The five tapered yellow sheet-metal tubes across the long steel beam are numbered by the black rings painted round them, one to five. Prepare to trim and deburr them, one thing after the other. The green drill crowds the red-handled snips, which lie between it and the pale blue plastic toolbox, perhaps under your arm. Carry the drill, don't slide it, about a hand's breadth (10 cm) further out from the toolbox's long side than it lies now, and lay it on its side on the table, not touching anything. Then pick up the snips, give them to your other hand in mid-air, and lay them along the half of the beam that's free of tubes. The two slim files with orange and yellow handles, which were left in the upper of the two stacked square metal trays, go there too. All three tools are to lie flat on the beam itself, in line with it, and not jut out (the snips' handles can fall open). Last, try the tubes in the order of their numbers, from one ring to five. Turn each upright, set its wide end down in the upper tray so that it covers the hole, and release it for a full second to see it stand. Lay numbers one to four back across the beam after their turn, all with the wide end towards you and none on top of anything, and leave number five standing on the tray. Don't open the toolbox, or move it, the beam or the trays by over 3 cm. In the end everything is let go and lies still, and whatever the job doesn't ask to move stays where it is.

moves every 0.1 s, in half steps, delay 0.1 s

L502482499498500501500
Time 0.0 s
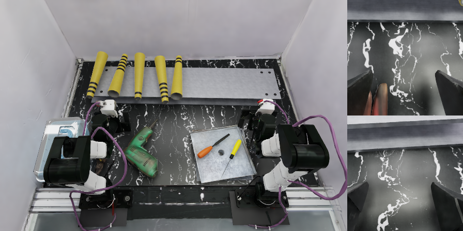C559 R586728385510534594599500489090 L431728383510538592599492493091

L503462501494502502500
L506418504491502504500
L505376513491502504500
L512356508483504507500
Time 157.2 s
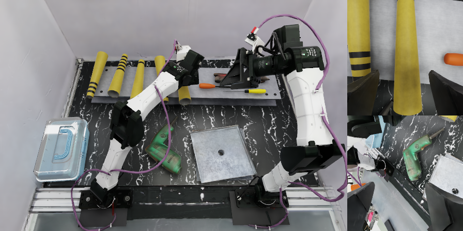C559 R539648369422554531562569536073 L504692415497563577600496507073

L430488481490504506500
L420514496488506507500
L413524514490504506500
L414528523493506503500
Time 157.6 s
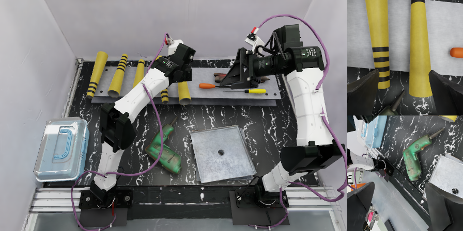C559 R539648369422554531562569536073 L494688411496566575600499507073

L444520521496508500500
L449512523498510496500
L450504525500510496500
L435510525498510496500
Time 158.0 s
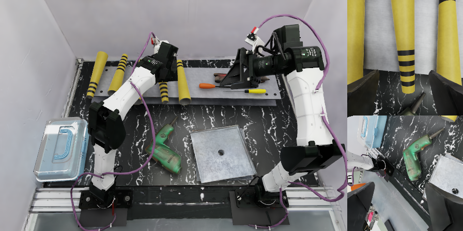C559 R539648369422554531562569536073 L481691413495569572600501506073

L447508524499508498500
L443510526501508497500
L445512525499510498500
L434518523497512499500
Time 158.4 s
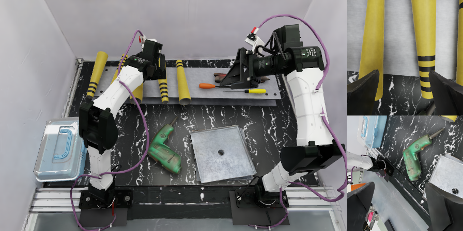C559 R539648369422554531562569536073 L469692416495570571600501505073

L451510522499510498500
L443510526501510497496
L443510526501510497500
L433514526498512496500
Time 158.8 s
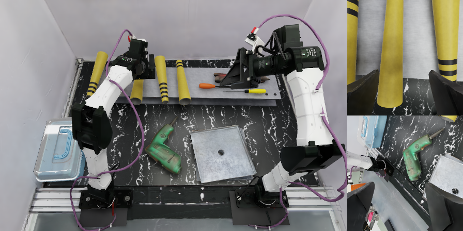C559 R539648369422554531562569536073 L458693418497571570600502503072

L449512523499510498500
L443512524499510498500
L443514524499512498500
L435516525497512497500
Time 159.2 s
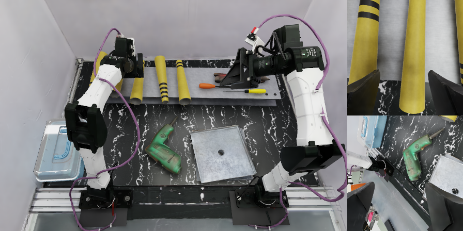C559 R539648369422554531562569536073 L446694420497572569600502502070

L448516521498510496500
L441518524497508499500
L443520526497512499500
L432522530495512498500
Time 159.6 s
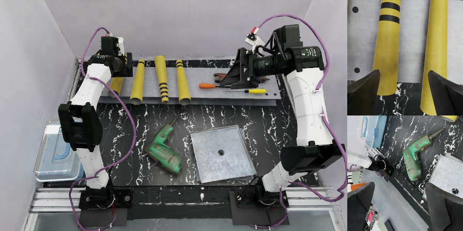C559 R539648369422554531562569536073 L435694422498573569600502500070

L449522530497512497500
L439526532495510498500
L442540528490512498500
L431544531488512498500
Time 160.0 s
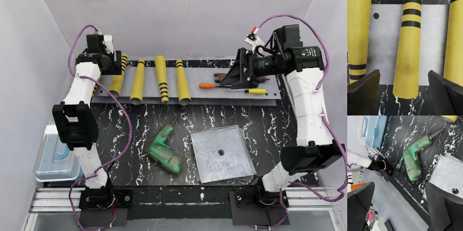C559 R539648369422554531562569536073 L424693424499571570600503498070

L448544526488512496500
L444546521488510496500
L451544518488512496500
L453540522490512496500
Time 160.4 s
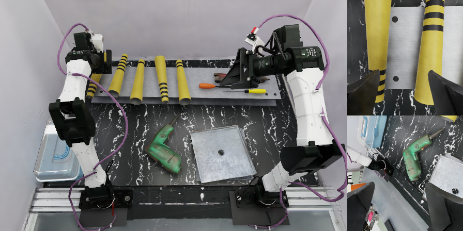C559 R539648369422554531562569536073 L413694427500573569600504496070

L456542520490510496500
L466544516489508494500
L477544512489508494495
L486542512489510494495
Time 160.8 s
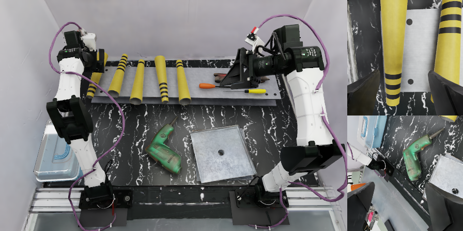C559 R539648369422554531562569536073 L404695429500573568600504495070

L488540512491508493500
L488540512491508493500
L487542510491506493500
L488542512491506493500
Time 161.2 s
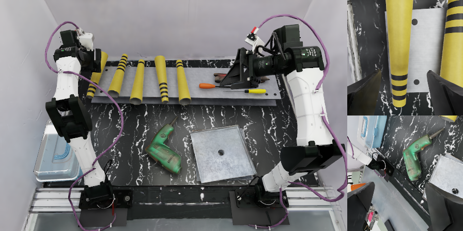C559 R539648369422554531562569536073 L401695430502574567600504493067

L488542514491506493500
L492540512491506493500
L498540510491504493500
L503540507491504493500
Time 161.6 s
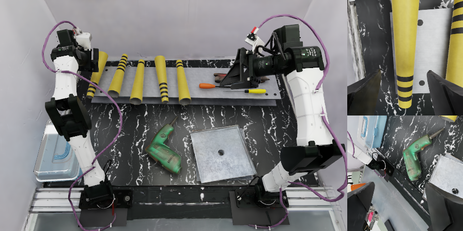C559 R539648369422554531562569536073 L399695431502574567600505492067

L507540506492504492500
L506538508492504492500
L506538508492504492500
L506536508493504494500
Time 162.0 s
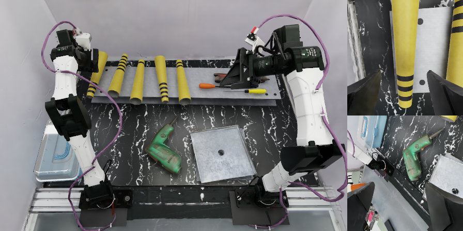C559 R539648369422554531562569536073 L399696431503575566600504491067

L503528503494502496500
L502510499
L500496500
L498492501
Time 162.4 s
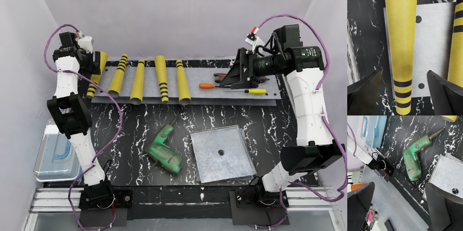C559 R539648369422554531562569536073 L399701431506577563599501490067

L498494501
L498496501
L500496500
L500496500
L500496500
L500496500
L500496500
L500496500
L499500507
L495506515
L495532526
L499568535
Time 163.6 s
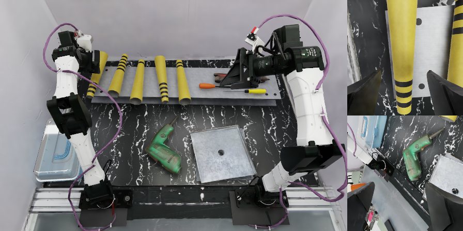C559 R539648369422554531562569536073 L399699432505576565599501490067

L501578528
L502586532
L504584531
L504574531
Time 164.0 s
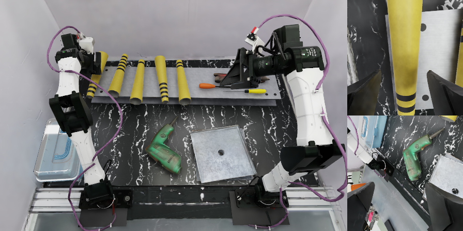C559 R539648369422554531562569536073 L398707436506577564599501490067

L503568527
L503554518
L505540511
L507530506
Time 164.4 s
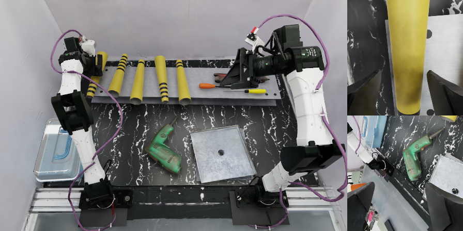C559 R539648369422554531562569536073 L398713439505576564599501490067

L506528504
L508530503
L508528503
L507524501
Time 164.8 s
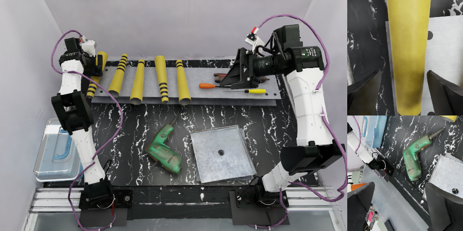C559 R539648369422554531562569536073 L397713439505576565600501490067

L507520501
L507514501499498498460
L507506501499498498460
L503500503500500500460
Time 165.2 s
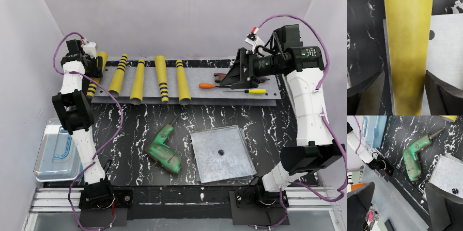C559 R539648369422554531562569536073 L398716439505577564600501491050

L501498502500500500460
L501498502500500500460
L501498502500500500460
R491508495506500493500
